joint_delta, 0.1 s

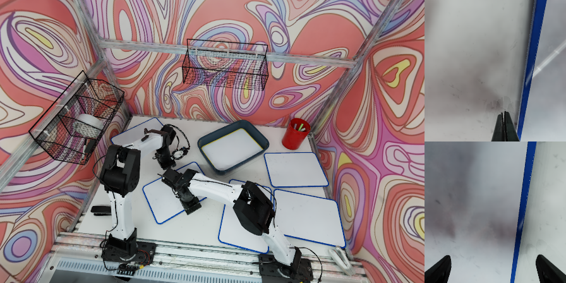R joints 65 130 105 -58 4 117, 214 110 35, 13 9 -99, -79 -59 -16, 90. L joints -11 118 85 -57 -1 43, 375 236 24, 0 1 -100, -80 -61 0, 0. Camera -116 -9 881, 63 3 -78, 8 -100 3

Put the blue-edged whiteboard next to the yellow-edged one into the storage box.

R499498500502500499501 L499491496495503499500
